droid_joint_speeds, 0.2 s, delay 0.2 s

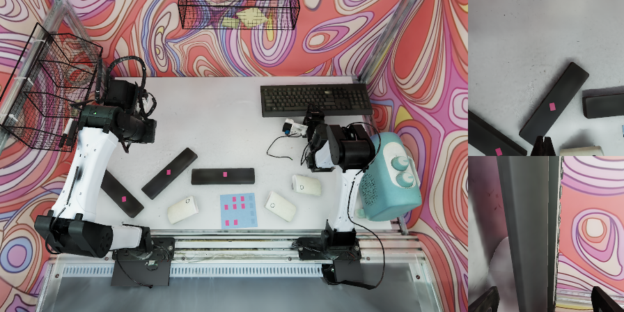R joints 1 130 45 78 -1 -90, 513 -292 62, 99 3 -11, 11 0 99, 75. L joints -8 78 85 -73 -1 -2, 296 267 250, 41 -5 -91, -9 -100 1, 0. Camera -142 -2 945, 46 1 -89, 0 -100 -1

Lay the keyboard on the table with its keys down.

[0.00, 0.07, 0.01, 0.06, 0.00, 0.00, 0.40, 0.00, 0.00, 0.00, 0.00, 0.00, 0.00, 1.00]
